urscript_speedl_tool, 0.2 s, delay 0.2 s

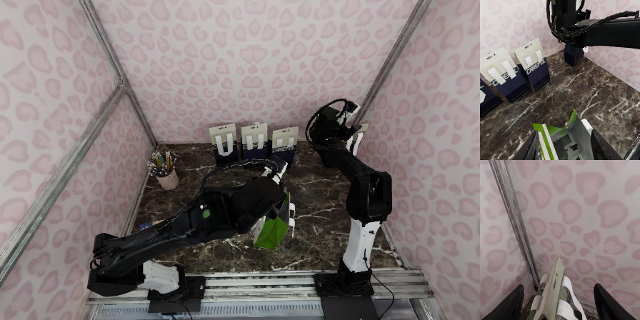R 458 541 642, 92 2 40, 39 8 -92, 68. L 95 482 298, 53 46 71, 80 -1 -60, 50. Camera 877, -1 77 63, 100 1 0

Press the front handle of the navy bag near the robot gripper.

speedl(in_tool([0.000, 0.000, 0.000, 0.00, 0.00, 0.00]), a=5) # right
rq_move(61) # right
speedl(in_tool([-0.013, -0.021, -0.021, -0.23, -0.23, 0.17]), a=5) # left
rq_move(111) # left
